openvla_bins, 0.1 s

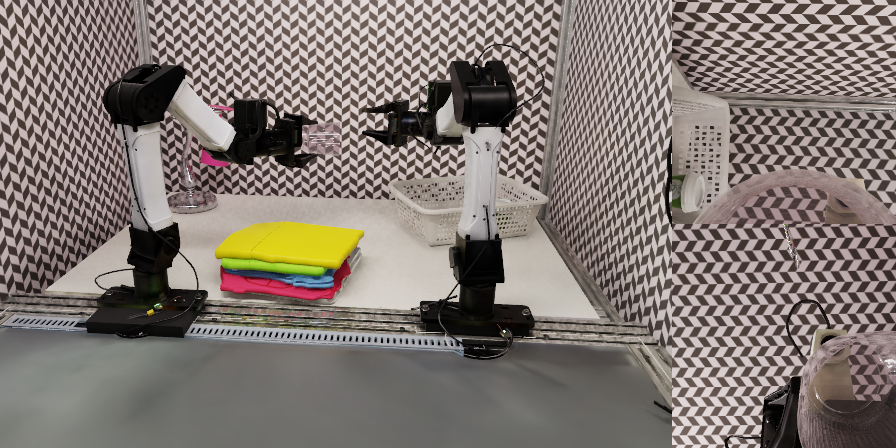R 75 -240 1356, -92 -12 38, 0 95 32, 43. L -57 -202 1379, 73 -17 67, 4 -96 -29, 71. Camera 541, 0 -94 -34

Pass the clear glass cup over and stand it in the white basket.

128 128 128 128 128 128 118 128 128 128 128 128 128 186
